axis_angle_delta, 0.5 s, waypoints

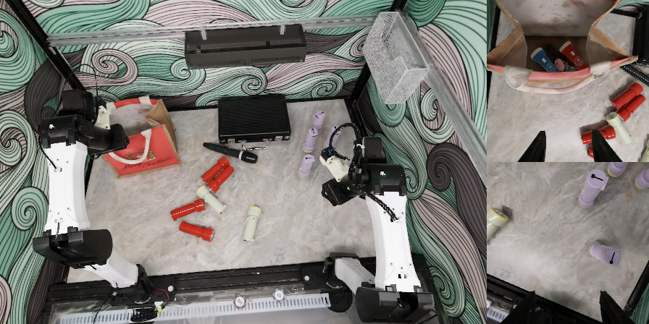R 210 -297 229, 33 15 -93, 42 -91 0, 60. L 377 322 299, 46 -5 -89, 12 -99 12, 42. Camera -111 -27 979, 50 -2 -87, -7 -100 -2

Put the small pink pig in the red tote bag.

right position: 0.0 0.0 0.0; rotation: -0.15 -0.88 0.45 0.1
left position: 0.2 0.1 0.3; rotation: 0.00 -1.00 0.01 1.2
